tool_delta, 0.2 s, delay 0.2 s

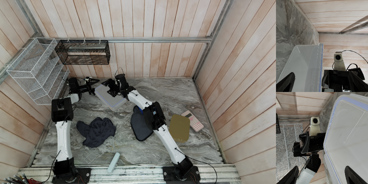R -239 764 658, -84 37 39, 33 93 -16, 77. L -310 808 721, 94 5 35, 4 -100 4, 94. Camera 890, 0 78 63, 100 0 0

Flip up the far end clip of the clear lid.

R505507500498501501501 L495510501499497501501
